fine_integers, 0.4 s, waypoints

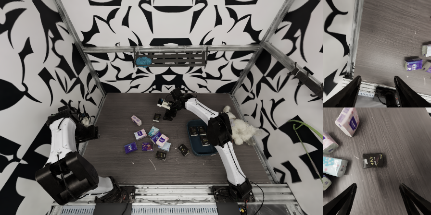R 478 33 70, 17 53 -83, 96 -29 0, 86. L 244 453 161, 14 2 -99, 25 -97 1, 67. Camera -54 65 801, 63 0 -78, 0 -100 0
47781,3261,7042,-21821,-16114,-6677,8619,24431,45324,16089,-31043,-3973,-2222,6699

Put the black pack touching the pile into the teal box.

47543,4570,7849,-20995,-16357,-7038,8698,24450,45312,16107,-31044,-3965,-2233,6816
